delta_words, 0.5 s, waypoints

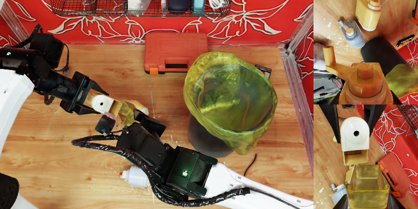R -71 560 249, -39 49 78, 52 -59 62, 47. L -169 590 319, 65 76 3, 43 -40 81, 46. Camera 838, -2 89 47, 100 2 0

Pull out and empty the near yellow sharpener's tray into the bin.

R left 9 down 1 away 3 tipnear 1 tipleft 2 close 44 L right 1 tipaway 0 close 46
